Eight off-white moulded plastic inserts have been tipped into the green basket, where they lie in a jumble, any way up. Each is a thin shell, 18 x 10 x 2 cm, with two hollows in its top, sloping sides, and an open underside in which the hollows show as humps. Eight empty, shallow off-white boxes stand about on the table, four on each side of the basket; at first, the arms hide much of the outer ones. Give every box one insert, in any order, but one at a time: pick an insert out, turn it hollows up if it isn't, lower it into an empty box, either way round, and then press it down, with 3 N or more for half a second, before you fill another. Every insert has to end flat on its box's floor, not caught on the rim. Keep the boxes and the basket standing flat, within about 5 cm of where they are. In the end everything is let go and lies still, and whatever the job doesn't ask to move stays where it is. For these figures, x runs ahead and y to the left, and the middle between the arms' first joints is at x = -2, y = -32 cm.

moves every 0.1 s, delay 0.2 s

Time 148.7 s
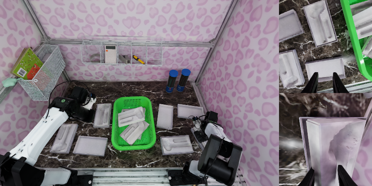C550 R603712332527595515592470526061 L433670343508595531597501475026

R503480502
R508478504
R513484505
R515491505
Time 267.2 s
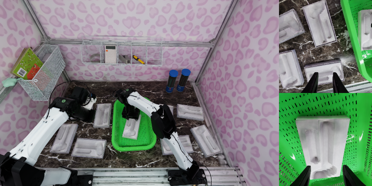C550 R490703359508600495598491482053 L434671343508595532597500475026

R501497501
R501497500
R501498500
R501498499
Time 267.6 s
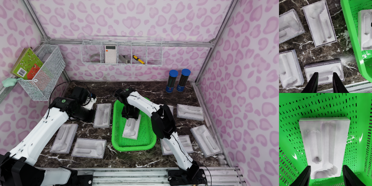C550 R490703360508600496598492482053 L434671343508595532597500475026

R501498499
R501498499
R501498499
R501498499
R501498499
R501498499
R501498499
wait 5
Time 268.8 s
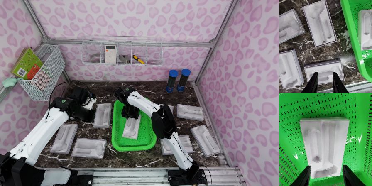C550 R490702360508600497598492482053 L434671343508595532597500475026

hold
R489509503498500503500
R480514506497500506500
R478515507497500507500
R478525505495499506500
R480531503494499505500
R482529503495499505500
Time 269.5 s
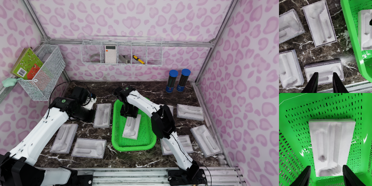C550 R486702361503600496598497481053 L434671343508595532597500475026

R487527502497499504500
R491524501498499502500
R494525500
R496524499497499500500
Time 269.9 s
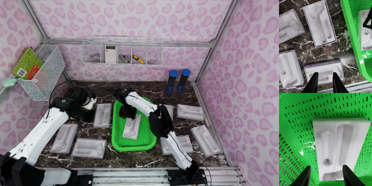C550 R484707361501600494598498481053 L434671343508595532597500475026

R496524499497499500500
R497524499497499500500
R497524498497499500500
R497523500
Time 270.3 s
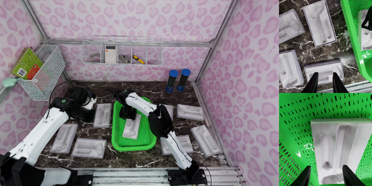C550 R484709361501600493598498481053 L434671343508595532597500475026

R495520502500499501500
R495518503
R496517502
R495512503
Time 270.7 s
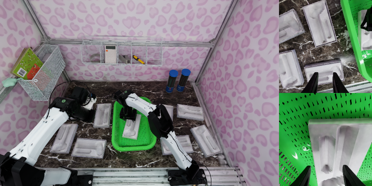C550 R485711360502600492598497481053 L434671343508595532597500475026

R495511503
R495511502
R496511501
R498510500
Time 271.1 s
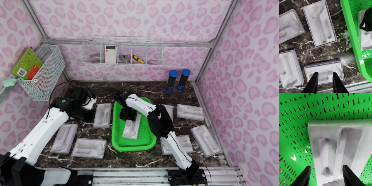C550 R484712361501600494598498481053 L434671343508595532597500475026

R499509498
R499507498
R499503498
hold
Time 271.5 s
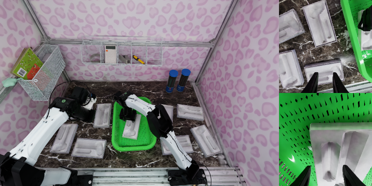C550 R483714361501600493598498482053 L434671343508595532597500475026

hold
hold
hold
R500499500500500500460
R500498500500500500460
